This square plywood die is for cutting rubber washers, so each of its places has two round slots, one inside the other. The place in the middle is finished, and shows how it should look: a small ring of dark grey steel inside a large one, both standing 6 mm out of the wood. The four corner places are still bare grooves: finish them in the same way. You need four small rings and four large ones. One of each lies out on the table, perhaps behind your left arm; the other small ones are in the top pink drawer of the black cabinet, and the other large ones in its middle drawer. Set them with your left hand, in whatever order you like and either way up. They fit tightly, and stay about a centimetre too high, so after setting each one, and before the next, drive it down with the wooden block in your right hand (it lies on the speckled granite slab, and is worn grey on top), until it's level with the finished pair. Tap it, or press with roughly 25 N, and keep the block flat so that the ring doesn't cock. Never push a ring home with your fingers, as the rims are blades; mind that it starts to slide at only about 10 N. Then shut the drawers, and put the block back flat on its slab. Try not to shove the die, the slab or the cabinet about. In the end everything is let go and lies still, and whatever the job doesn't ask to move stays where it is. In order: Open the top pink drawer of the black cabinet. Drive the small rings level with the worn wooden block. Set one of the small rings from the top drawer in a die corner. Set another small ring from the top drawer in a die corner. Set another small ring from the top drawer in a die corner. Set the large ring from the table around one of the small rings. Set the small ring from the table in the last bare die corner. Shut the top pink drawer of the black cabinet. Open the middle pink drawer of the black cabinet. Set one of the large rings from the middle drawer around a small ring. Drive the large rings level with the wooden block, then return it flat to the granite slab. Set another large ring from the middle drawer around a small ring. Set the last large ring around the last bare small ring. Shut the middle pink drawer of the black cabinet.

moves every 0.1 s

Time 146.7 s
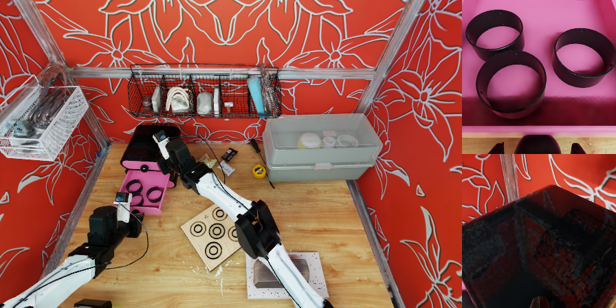C549 R433670401436534569573500568000 L413697351505560580600500494046

R503498493498499498500 L500497498
R501495492 L500496499
R502480492500499499500 L499488492
R505465494501500501500 L499482486
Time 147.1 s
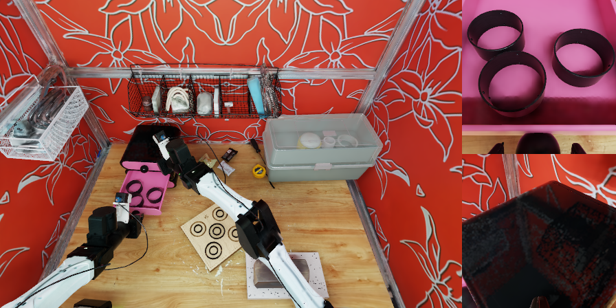C549 R433670400436536568573500569000 L413695350505559580600500494046

R506461496 L499482485
R512448490503501502500 L500478493497500500500
R517434484505501504500 L500475500493500501500
R526435476503501503500 L500480505488500501500
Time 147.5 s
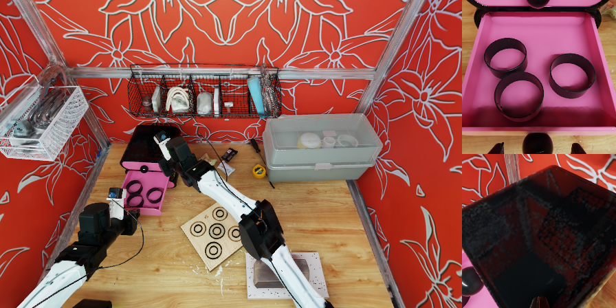C549 R437671395439546564573500569000 L413683350505557582600500494046

R530433472503501502500 L500491506485500501500
R519429482507501507500 L500509499485500501500
R506417496514501513500 L500517493488500501500
R497411505518501517500 L500515491492500500500
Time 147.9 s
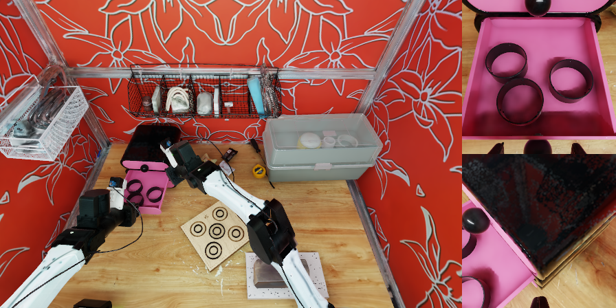C549 R445675387445560558573500569000 L413681352505565576600500494046

R495413507518501517500 L499509494495500500500
R494412508518501518500 L499506497
R493409509519501518500 L500505498
R493412509519500518500 L500503499
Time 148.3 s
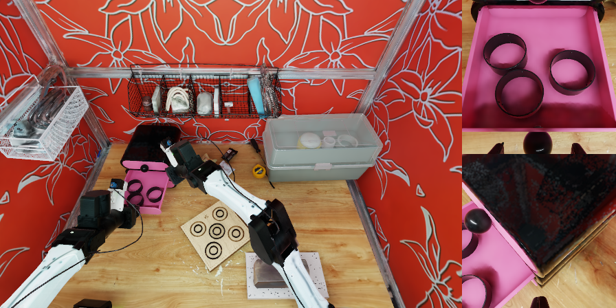C549 R445671387444558559573500569000 L413683351505568574600500494046

R492420509518500517500
R503435498512500512500 L500499504495500500500
R504458497508500508500 L500499504495500500500
R514483488503500502540 L501497506494500501500
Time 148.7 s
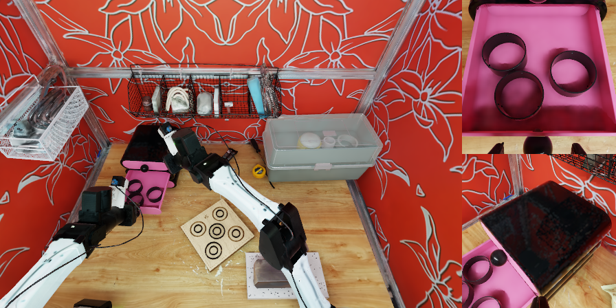C549 R447651385438545565573500569007 L413682352505570571600500494046

R521503482499500498540 L500498504493500501500
R527516477496500495540 L500498505491500501500
R518512485497500497540 L500499503493500500500
R519509484498497496540 L500501499496500500500
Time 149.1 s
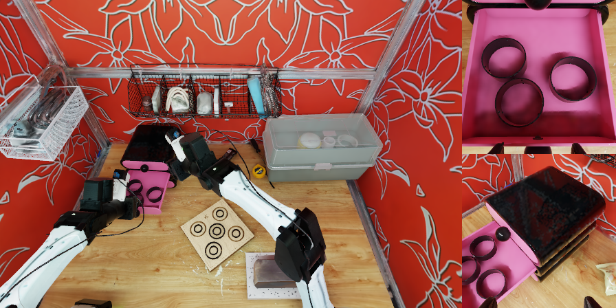C549 R454651377440550563572500569073 L414681355504575567600500494046

R522512482498493495527 L500504496
R528519477496490492511 L500503496
R531519476496489492500 L500502498
R530518475497489493500 L500502498
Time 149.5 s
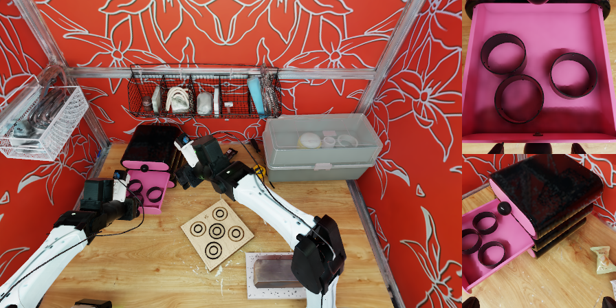C549 R465652370441556558568496573091 L414681354504575565600500494046

R529522472497488493500 L500501498
R518520480497490495500 L500501499
R518520480497490495500 L499501499
R521521479496489495500
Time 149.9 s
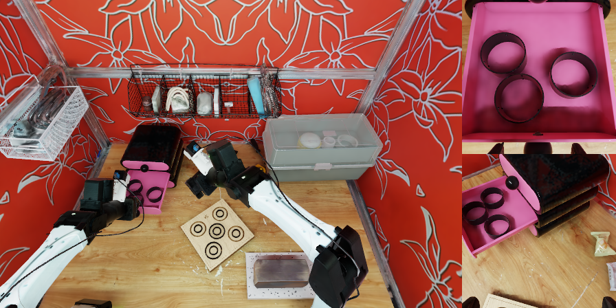C549 R473654363440560552562494578091 L414681354504576565600500494046

R528525473495489494500
R520519480496491496500
R519518479497490496500
R521520477496489495500
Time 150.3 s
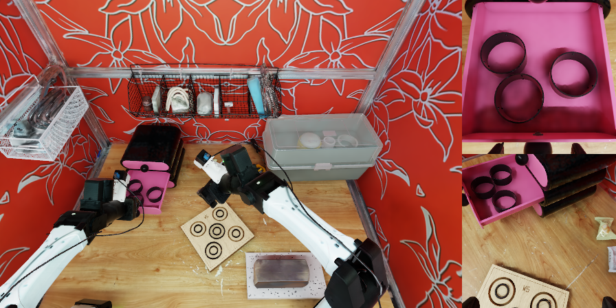C549 R482656356439564547556493583091 L414681354504576565600500494046

R528526472495488493500
R521522479495490495500
R520521477495490495500
R522523475495489495500
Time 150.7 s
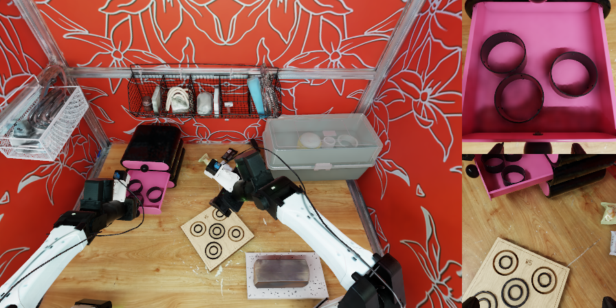C549 R491659349440569541549491587091 L413681354504576565600500494046

R529527470494488493500
R521522477494490495500
R520521476494489495500
R521524474493489495500
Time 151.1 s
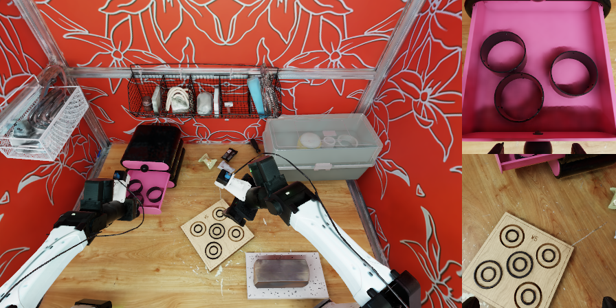C549 R500661342442573536542490590091 L413682354504576565600500494046

R529528469492488493500
R521523475493490495500
R520522474493488495500
R522524471492487494500
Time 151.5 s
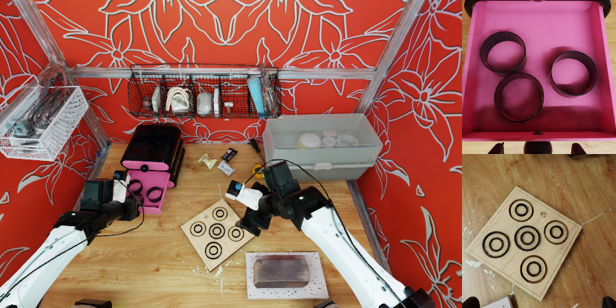C549 R509663335444577530535489593091 L413682354504576565600500494046

R529528467491486492500
R521523473492489495500
R520524472492488495500
R522525470492488496500
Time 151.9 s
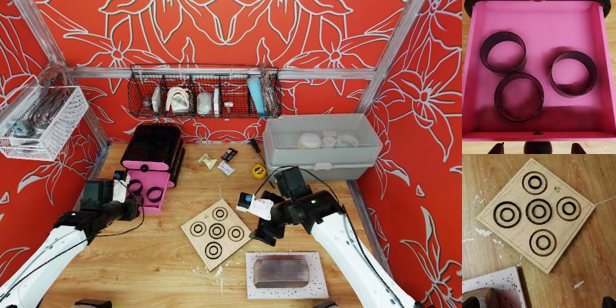C549 R518667328448582523526489596091 L413682354504576565600500494046

R528528467491488495500
R530528465491488495500
R529528464491488496500
R528529463491488497500
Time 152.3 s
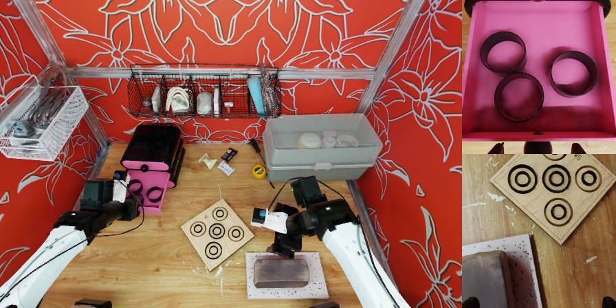C549 R529672320453587517518490598091 L413682354504576565600500494046

R518524471492490499500
R517523471492489499500
R517523472492489499500
R519525472491491498500
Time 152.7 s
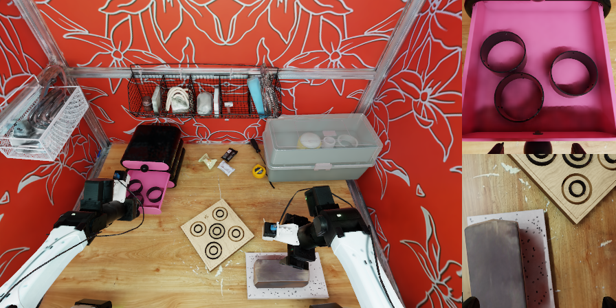C549 R537677314456589513511491599092 L413682354504576565600500494046

R516523472491491498500
R509518478492492499500
R509517481492493499500
R508516483492495500500
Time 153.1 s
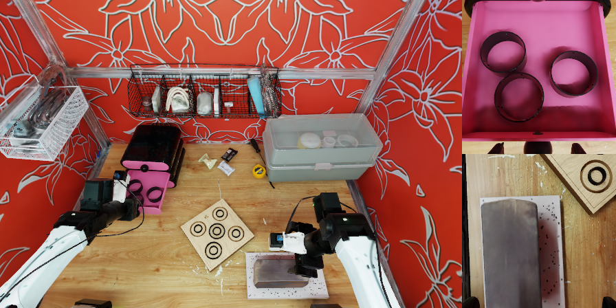C549 R541679310458590510505492600092 L413682354504576565600500494046

R509517483491496500500
R507516483492496500500
R506515484492496500500
R505514484492497500500
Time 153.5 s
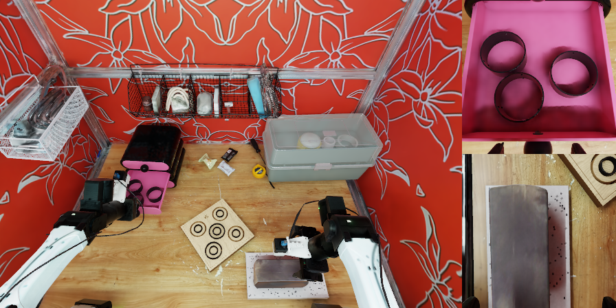C549 R544681307459591508502492600092 L413682354504576565600500494046

R505514485491497500500
R505514485491497500500
R503513486491498501500
R501512487491499501500
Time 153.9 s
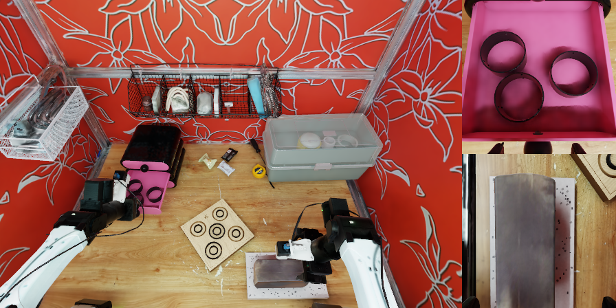C549 R546682306461592507500492600092 L413682354504576565600500494046

R499511489492499502500
R498511489492499502500
R498510490492500502500
R498510490491500502500
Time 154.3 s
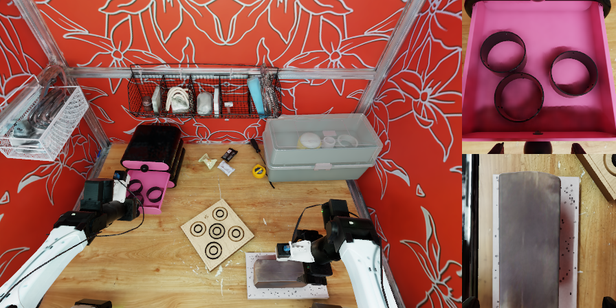C549 R546683305461592505499494600092 L413682354504576565600500494046

R498508492493500502500
R498505495495500502500
R498502497497500502500
R498500499
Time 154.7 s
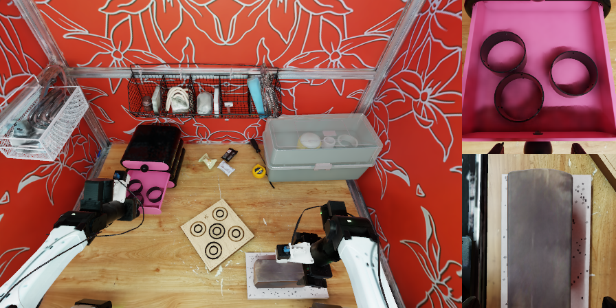C549 R546685303460592500499499600092 L413682354504576565600500494046

R498499500
R498499500
R498499500
hold
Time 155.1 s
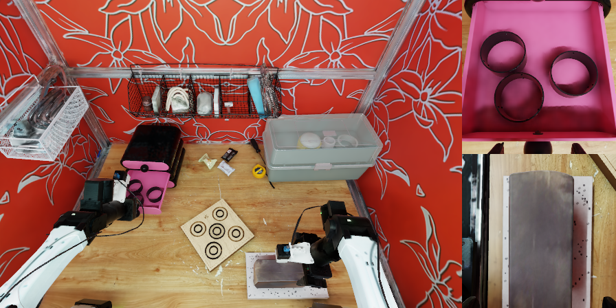C549 R546685303459591500499500600092 L413682354504576565600500494046

hold
hold
hold
hold
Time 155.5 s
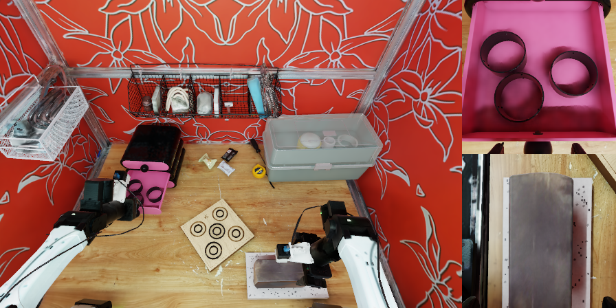C549 R545685303459591500499500600092 L413682354504576565600500494046

R492507505503501494500 L502494505498503500476
R483515510506501489500 L504488511497506501476
R481522509506501485500 L507492524494513502487
R486524511505506484500 L509498534491518502500
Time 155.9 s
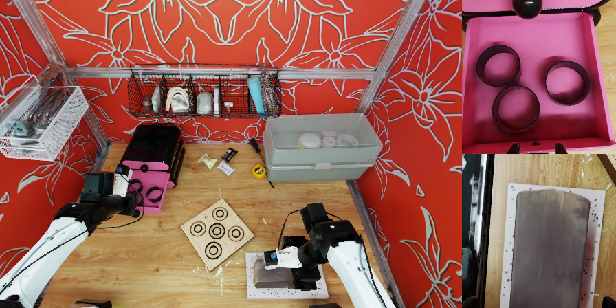C549 R539689302466594498492499600092 L415679359508577563599501487022

R496525513505509487500 L510509537488522503500
R501525514505509491500 L511513535487524503500
R504526514505508494500 L512512530488525502500
R503524514505506496500 L511510526489525502500
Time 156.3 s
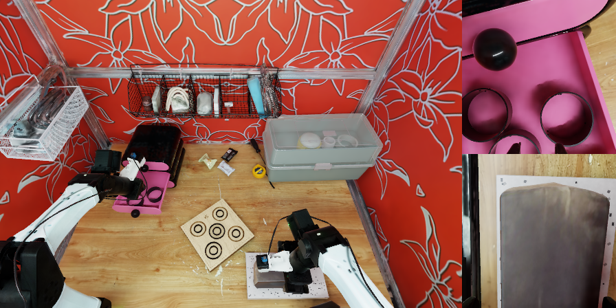C549 R538697302472596499497501600092 L418682372517584552594502465022

R502517514505504497500 L508508514491518501500
R502515511504503497500 L507510506493513500500
R502515508503502497500 L505512500494508499500
R503517505502501497500 L503512503495506499500
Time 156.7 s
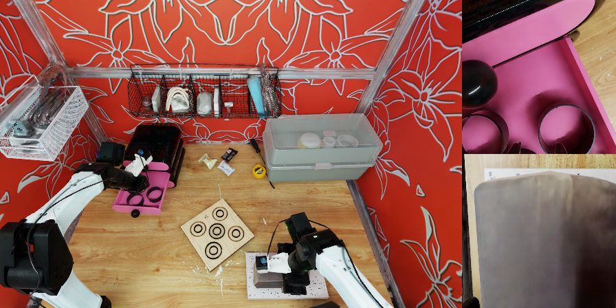C549 R538703302473596498499501600092 L420684376522586545589502453022

R503514505502501497500 L502510504496504499500
R502508507504501498500 L501510504497503499500
R502503508504501498500 L501509503497501499500
R502501508504501498500 L501511503497501498500
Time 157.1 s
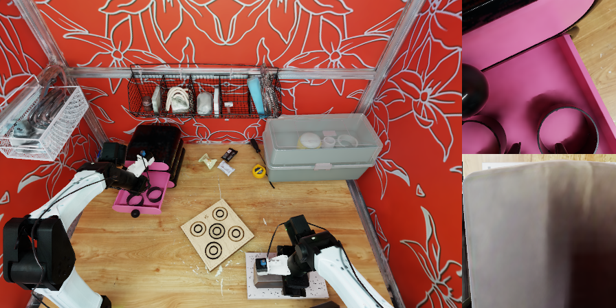C549 R538705301473596497499502600092 L420687376523587543587501451022

R502501508504501498500 L501513503
R502501508504501498500 L501514503
R502501508504501498500 L500514503
R502501506503501498500 L500513501
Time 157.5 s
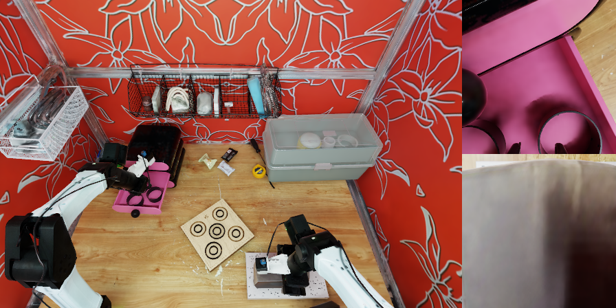C549 R538705302474597499499500600092 L420688377523587543587501451022

R502501504 L500512500
R501500502 L500511500
L500510500
L500511500497500499500
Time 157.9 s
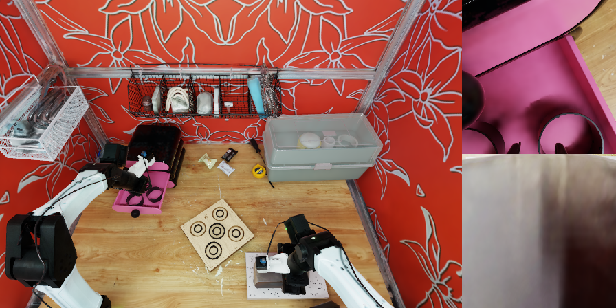C549 R539705303475597501500499600092 L421689377524587543587500451022

L500509499
L500505499
hold
hold
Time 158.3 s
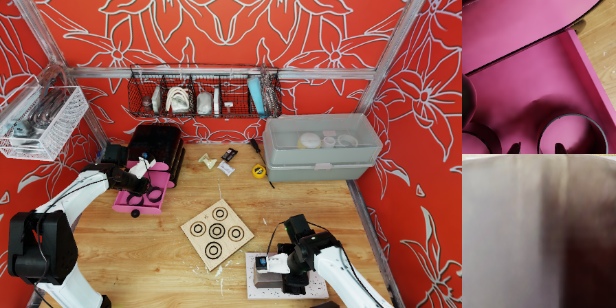C549 R539705303475597501500499600092 L421691377524588541587499451022

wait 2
L500504500
L500508500
L500511501
L500509501
L500508502
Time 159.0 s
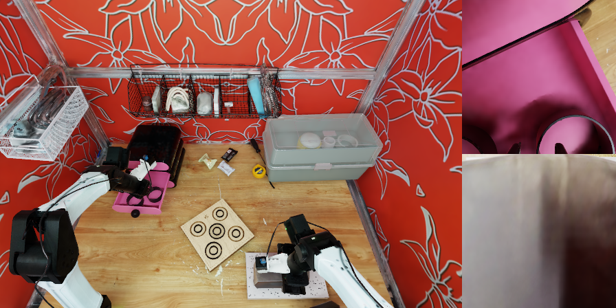C549 R539705303475597501500499600092 L420694377524588540587499451022

L500507502
L500508502
L500507502
L500504502
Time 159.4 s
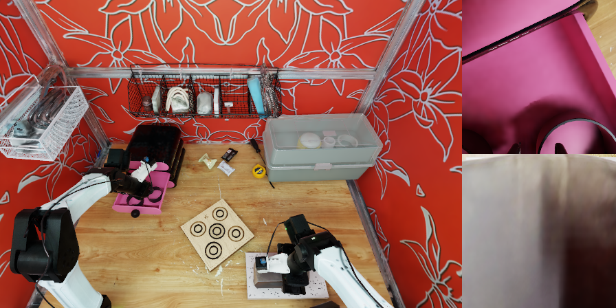C549 R539705303475597501500499600092 L420696377524588540587499451022

L500501502
hold
hold
hold
